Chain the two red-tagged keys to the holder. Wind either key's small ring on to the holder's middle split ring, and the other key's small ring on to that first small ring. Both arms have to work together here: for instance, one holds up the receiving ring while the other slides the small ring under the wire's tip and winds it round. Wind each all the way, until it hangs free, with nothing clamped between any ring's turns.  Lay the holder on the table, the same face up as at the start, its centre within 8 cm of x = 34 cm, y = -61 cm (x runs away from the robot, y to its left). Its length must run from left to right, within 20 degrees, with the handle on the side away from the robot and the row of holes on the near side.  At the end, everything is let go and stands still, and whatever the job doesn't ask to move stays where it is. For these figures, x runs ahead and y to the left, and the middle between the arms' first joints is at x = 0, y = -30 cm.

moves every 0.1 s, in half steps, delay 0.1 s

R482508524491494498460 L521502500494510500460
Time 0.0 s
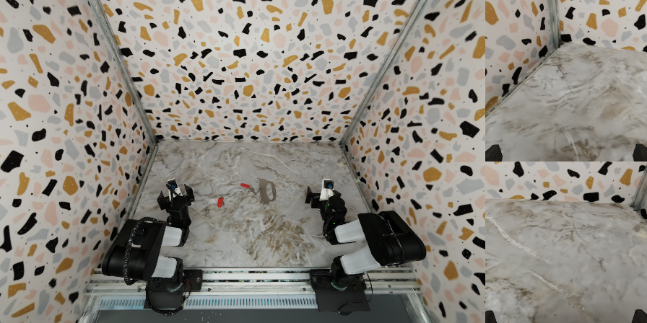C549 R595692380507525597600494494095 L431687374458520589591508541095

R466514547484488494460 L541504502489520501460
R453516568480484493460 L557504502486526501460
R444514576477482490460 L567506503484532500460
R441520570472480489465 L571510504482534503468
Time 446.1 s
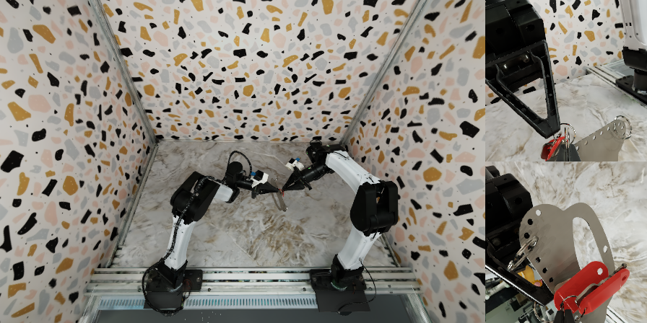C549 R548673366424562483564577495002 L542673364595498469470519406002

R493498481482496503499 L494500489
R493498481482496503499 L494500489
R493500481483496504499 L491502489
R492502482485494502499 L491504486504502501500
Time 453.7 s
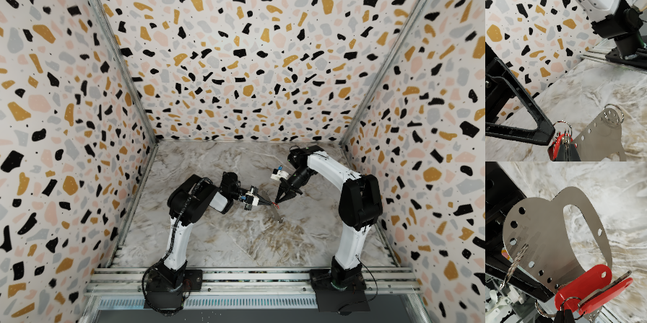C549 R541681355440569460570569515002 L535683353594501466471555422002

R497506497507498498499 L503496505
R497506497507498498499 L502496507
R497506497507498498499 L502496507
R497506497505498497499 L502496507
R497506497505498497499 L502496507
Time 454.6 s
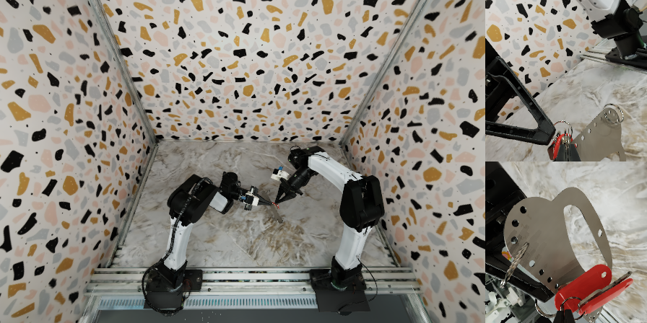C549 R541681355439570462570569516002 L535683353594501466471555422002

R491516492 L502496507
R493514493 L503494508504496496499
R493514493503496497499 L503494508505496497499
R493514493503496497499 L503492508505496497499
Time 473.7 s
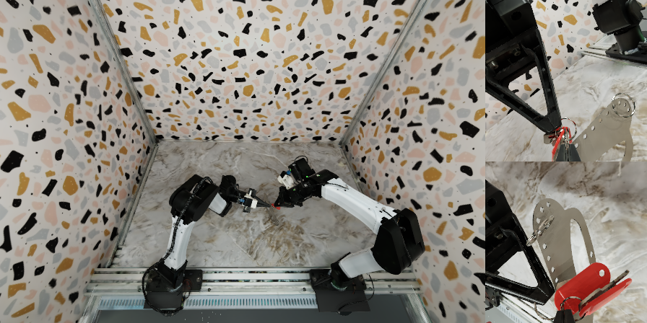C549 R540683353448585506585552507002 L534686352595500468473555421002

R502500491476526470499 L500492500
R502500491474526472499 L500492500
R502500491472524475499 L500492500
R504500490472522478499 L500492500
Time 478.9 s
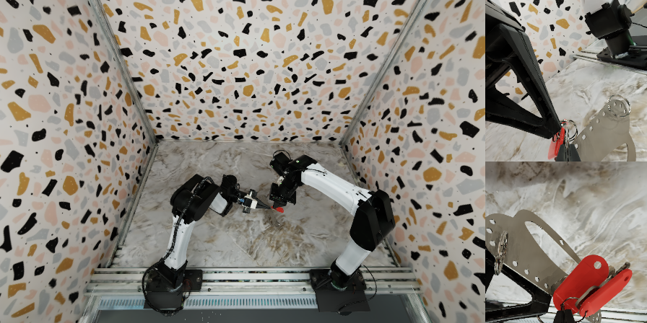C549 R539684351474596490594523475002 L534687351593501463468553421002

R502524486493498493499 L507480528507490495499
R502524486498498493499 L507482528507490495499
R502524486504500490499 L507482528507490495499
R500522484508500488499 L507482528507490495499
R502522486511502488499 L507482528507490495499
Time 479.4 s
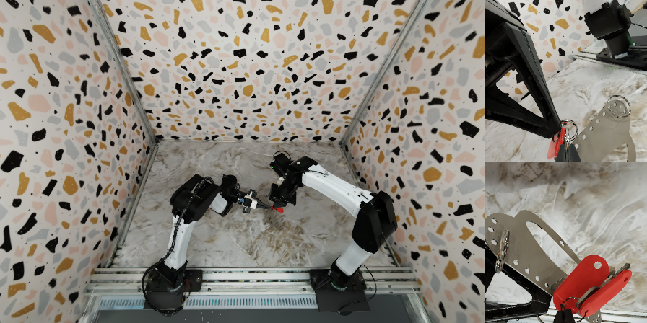C549 R539684351474596493594524476002 L534687350593501462468553421002

R502522489511504488499 L509482529507488495499
R502522489511504488499 L509480532507488495499
R502524489511504488499 L509482532507488495500
R502524489511504488499 L509482532507488495500
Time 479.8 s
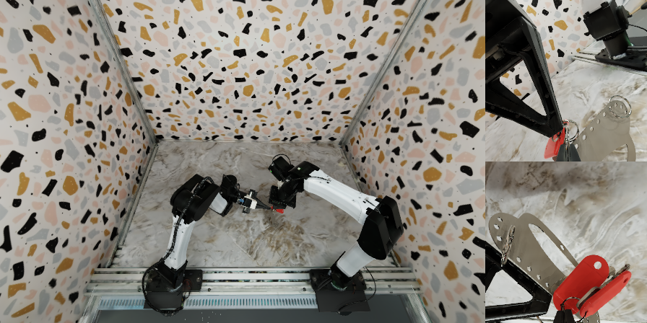C549 R539683350477597503594523477002 L534687350592501462467553422002

R504524490511506488499 L509482532507488495500
R504524490511506488499 L509482532507488495500
R504524490511506488499 L511482533507486495500
R504524490512506489499 L511482533507486495500
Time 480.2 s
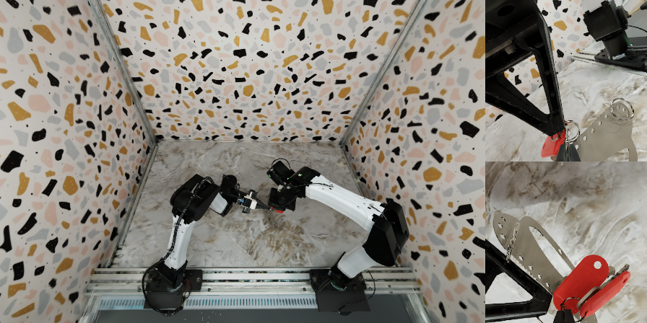C549 R538683350480597514595523477002 L534687350592501461467553422002

R504524490506504490499 L511482533505486497500
R504524490499504492499 L511482533505486497500
R505524491494502492499 L511482533505486497500
R505526488494502492499 L511482533505486497500
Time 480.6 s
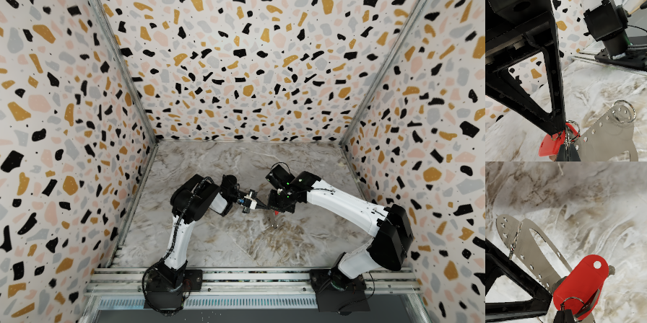C549 R538683350481596520595523477002 L534687350592501461467554423002

R505524488494502492499 L511482533504486496500
R506524490493500493499 L511482533503486497500
R506526490493500493499 L509482532503486497500
R505526488491500492499 L511482533503486497500
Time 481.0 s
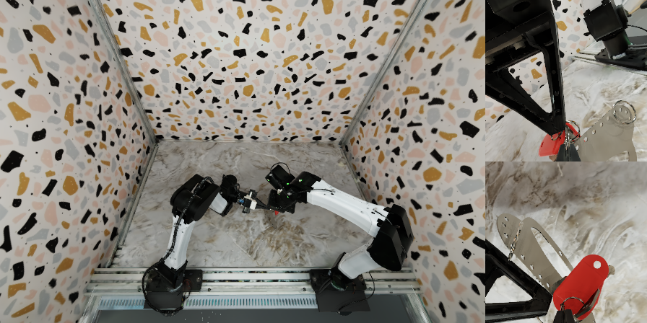C549 R538683350482596520595523477002 L534687350592501461467554423002

R505526488493500493499 L511482533503486497500
R505526491480498496499 L509482532503486497500
R505526491469494499499 L509482532503486497500
R505526494459492501499 L511482533503486497500
R504526493452488503499 L509482532503488497500
R503528487449486503499 L509486526504490498500
R502530480448484505499 L507488519504492498500
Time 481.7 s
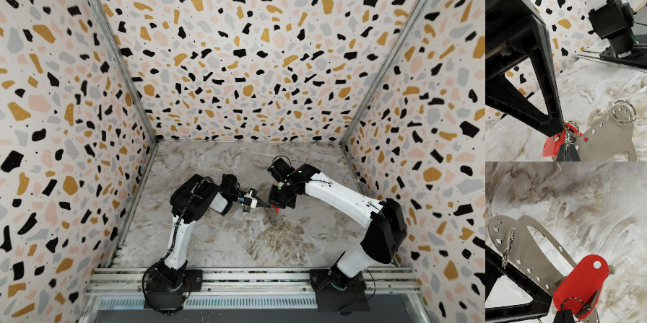C549 R539683352478597508594523474002 L534686352593500464469554422002

R501530477447482506499 L507488517504492498500
R501528477447482506499 L507486517505494497500
R501526477447482506499 L507484517507494495500
R503526476447482506499 L508484515507494495500
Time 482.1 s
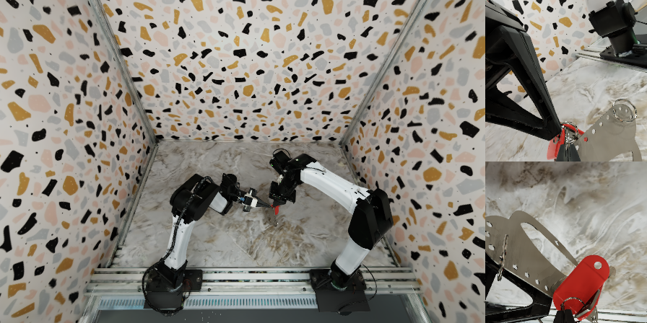C549 R539683353474596489594523474002 L534686352593501464469553421002

R503526476448484507499 L507484514507494495500
R503526476449484506499 L507484514507494495500
R503526476451484507499 L507484514508494494500
R503526476452484506499 L508484515508494494500
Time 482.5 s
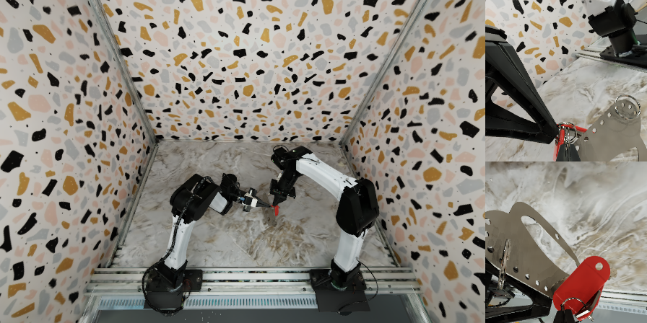C549 R539684354470590470594523474002 L534686352593501464469552421002

R501526474460488502499 L507484514510494495500
R503524473470490500499 L508484515511494494500
R503524473479490497499 L508484515511494494500
R503524476480492496499 L508484515511494494500
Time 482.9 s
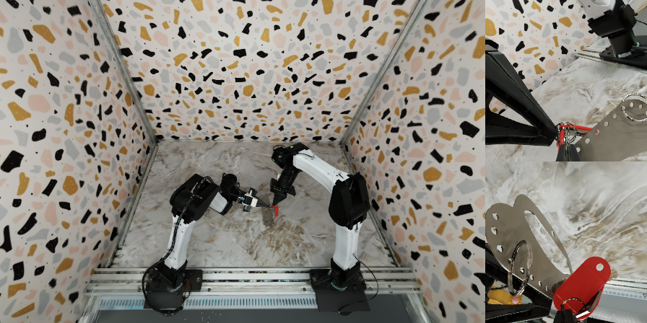C549 R539684354467586460594524474002 L534686352593501464469551420002

R503524476480494496499 L508484515511494494500
R503524476480494496499 L508484515511494494500
R503524476480494496499 L508484515511494494500
R503524476480494496499 L508484515511494494500
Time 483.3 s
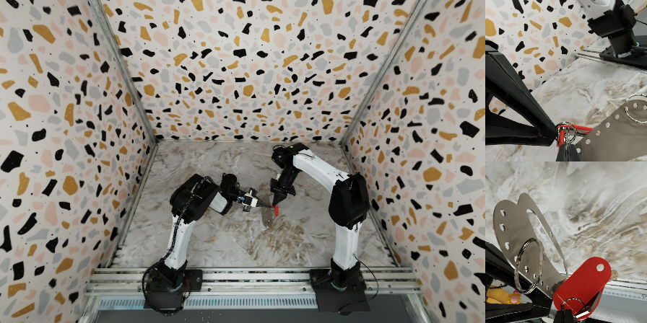C549 R539684354467586460594524475002 L534686352593501464469551420002

R503524476478496494499 L508484515511494494500
R503524476478496494499 L508484515511494494500
R504524474479504500499 L508484515511494494500
R506524476479512508499 L508484515511492494500
R506524476478518513499 L508484515511492494500
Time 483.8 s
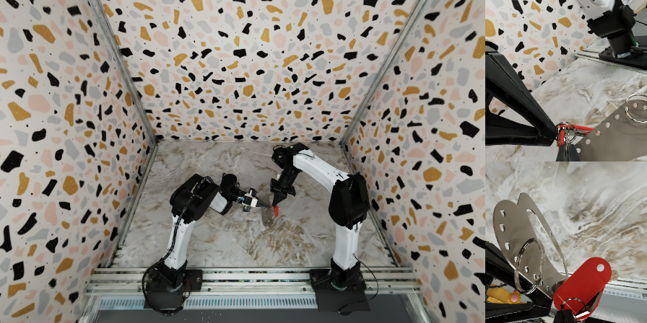C549 R539684354465585459593526474002 L534686352593501463468551420002

R506524478482520514499 L508482518511490494500
R504524480484522512499 L508482521511490494500
R504524480487522512499 L507482522511490494500
R504524480487524512499 L507484522511490494500
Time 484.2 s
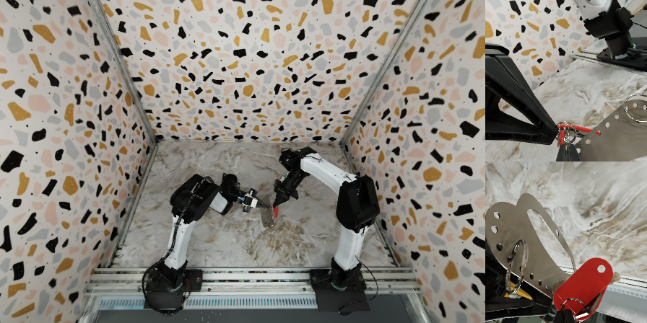C549 R539685353451579462586536463002 L534687351593501462467551420002

R506524481485524511499 L507484522511490494500
R506524481484524512499 L509484524511488494500
R505524483484524512499 L509482524511488494500
R505524483485516505499 L509482524511488494500
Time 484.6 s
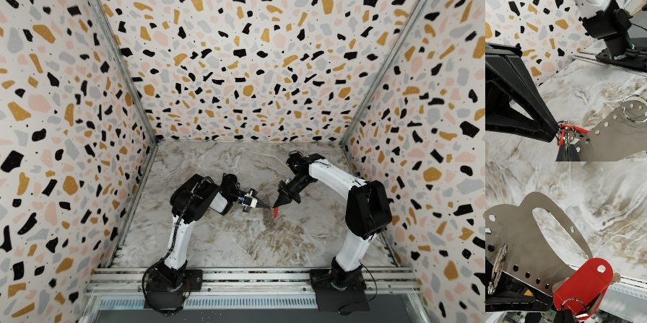C549 R540685352438572469576544452002 L534687351592501462467551421002

R502524483484508500499 L509484524511488494500
R502524483486502495499 L509484524511488494500
R502524483487500494499 L509482524511488494500
R503524481487500494499 L510484522511488494500
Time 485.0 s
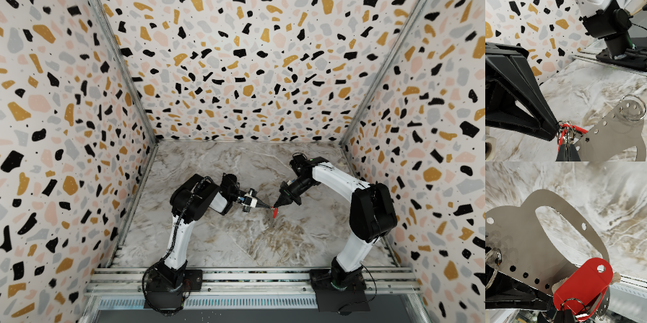C549 R540685353434570472571547448002 L534686351593501462467551421002

R503524481487500494499 L510484522511488494500
R504524480487498494499 L510482522511488494500
R504524480487498494499 L510484522511490494500
R506524481487506499499 L510484522511490494500
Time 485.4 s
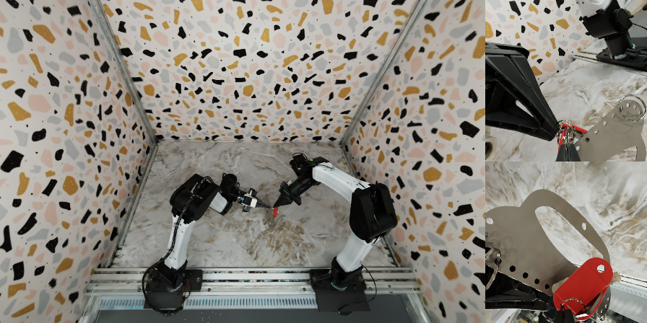C549 R540685353434570473571547447002 L534686351593501462467551421002

R506524481486514507499 L510484522511490494500
R506524481487522512499 L510484522511488494500
R507522483485526514499 L510484522511488494500
R507522483484528515499 L510484522511488494500
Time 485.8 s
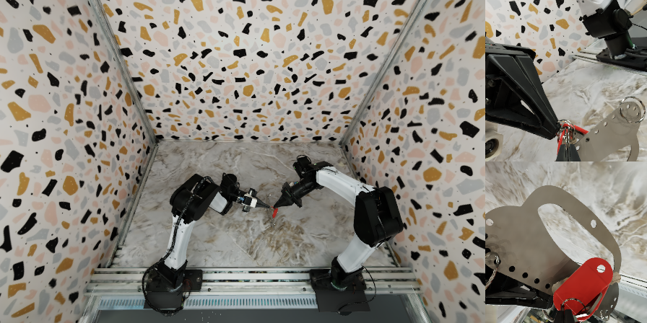C549 R540685352425563480561553441002 L534686351593501462467551421002

R506522484484528515499 L510484522511488494500
R506524484484528515499 L510486522510488495500
R505524486482528514499 L510486522510488495500
R503524487483520507499 L510486522508490497500
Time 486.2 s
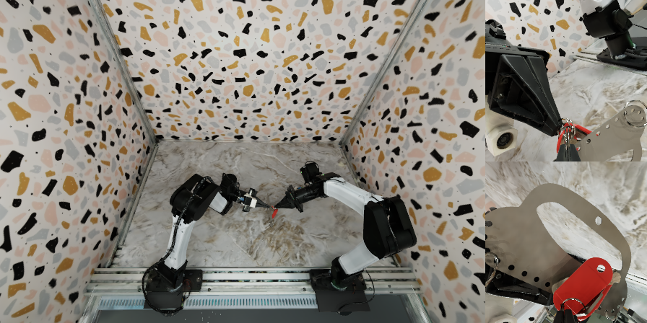C549 R541685352417554490547559434002 L534686351593501462467552421002

R502524489483512501499 L510486522508488497500
R502524489483506495499 L510486522507488495500
R503522487484502497499 L511486521507490495500
R503522487486502495499 L511486521507490495500
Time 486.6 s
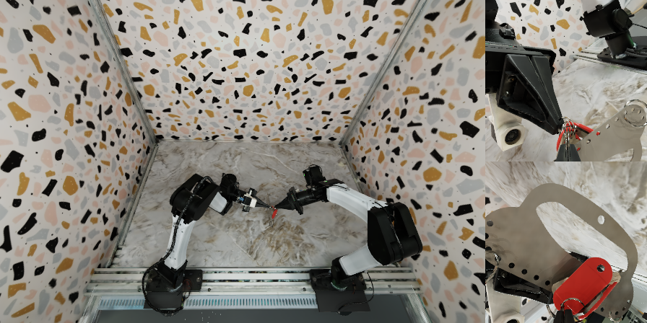C549 R541685352414551494540560431002 L533686352593501462468553421002

R505524486486500495499 L512486519507490495500
R505524486487500494499 L512488519507490495500
R505524486487500494499 L512488519507490495500
R505526486487500494499 L512488519507490495500
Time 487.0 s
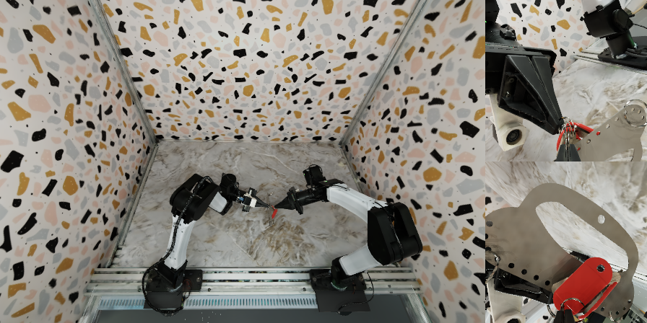C549 R541685352414550494540560430002 L533686352593500463468553422002

R505526486487500494499 L512488519507490495500
R505524488485496490499 L512488519505490497500
R505522491486490485499 L512490519505490497500
R505518497486484482499 L512490519505490497500
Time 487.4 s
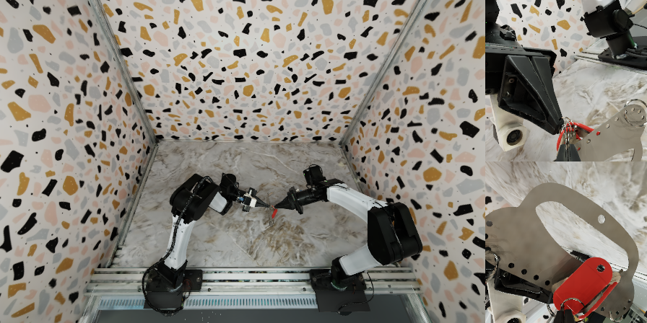C549 R541684352414550494540559430002 L533686352593500463468554422002

R506514500487478478499 L511490518505490497500
R507514501490472475499 L512492516504490498500
R508512499493468472499 L512496511503492500500
R508510499494466471499 L510498506500494500500
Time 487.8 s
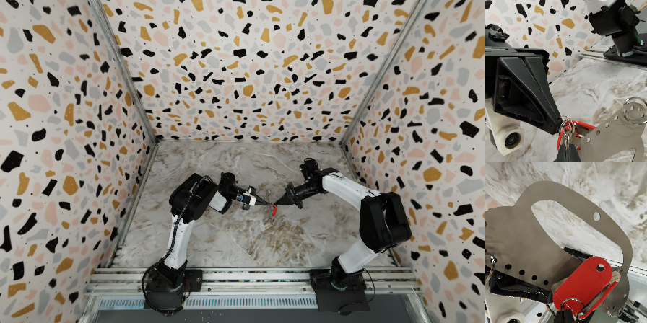C549 R540683354418555484550554432002 L533684354594500465471556422002

R510510498495464469499 L511502502
R511510499495462469499 L511504499
R510508501495462472499 L511506496
R511506502495462472499 L510508495
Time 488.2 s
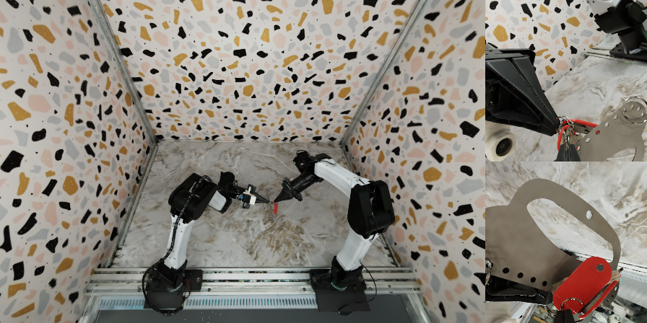C549 R540681357428563471565546440002 L533683356595499468474558423002

R510504504495462472499 L509510492495500503500
R510506501496464475499 L509512490493502505500
R510510498497466476499 L508514485493504505500
R511512494496470480499 L506516484492506506500
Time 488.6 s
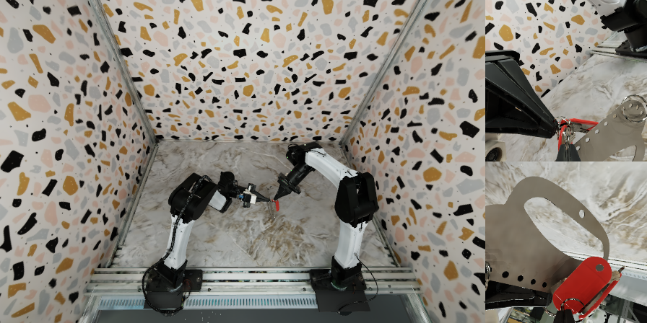C549 R540680358442570459579537451002 L534682357595499470476560423002

R511514494497472482499 L507516483492506506500
R511514494496480486499 L506516484492506506500
R511512494495486490499 L506514484492504506500
R511510496495492493499 L503512487493504505500
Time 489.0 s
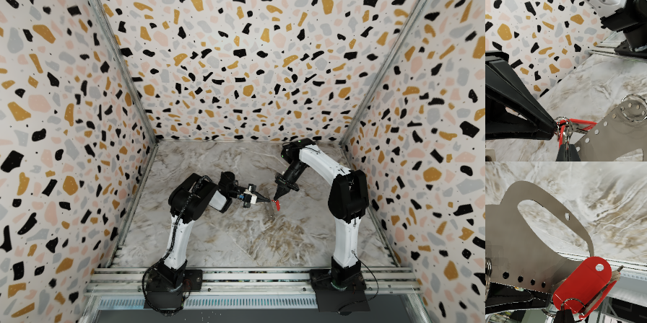C549 R540680358451574454586532460002 L534683356595500469475559423002

R508508499494494495499 L501510490495504503500
R507508501496494496499 L499510492
R504506501497496497499 L498510493
R506506500 L498508493
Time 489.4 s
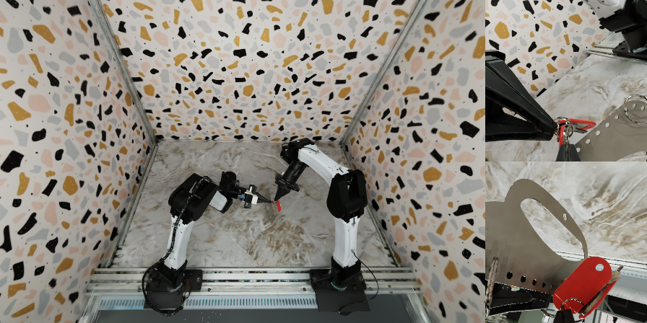C549 R540681358453574452587531461002 L535683356595500469474557422002

R506504500 L498506493
R506504500 L498506493
R506504500 L498506493
R506504500 L498506493
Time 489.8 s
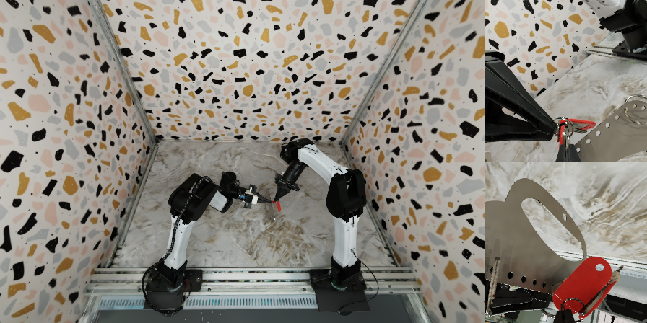C549 R540681358453574451587531462002 L535683356595500469474557422002

R504504501 L497506495
R504502501 L497506495
R504502501 L498504496
L498502496
L498502496
